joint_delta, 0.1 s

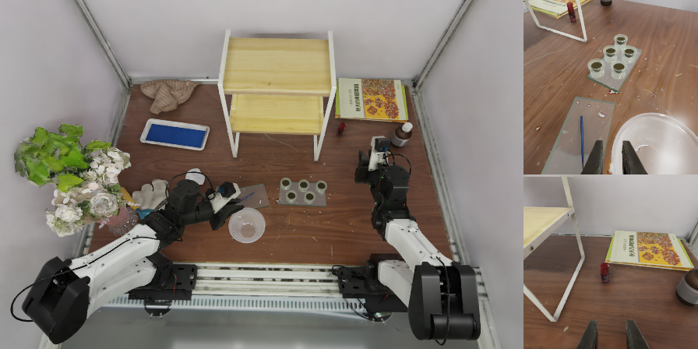R joints 1 59 15 29 -4 -1, 336 -289 151, 96 9 -27, 9 -100 0, 24. L joints -35 52 15 4 25 17, 189 86 104, 37 -79 -49, -91 -42 -3, 17. Camera -146 -8 949, 46 3 -89, 2 -100 -2

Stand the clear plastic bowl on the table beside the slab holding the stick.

R500500500500500500499 L534419588300531516501
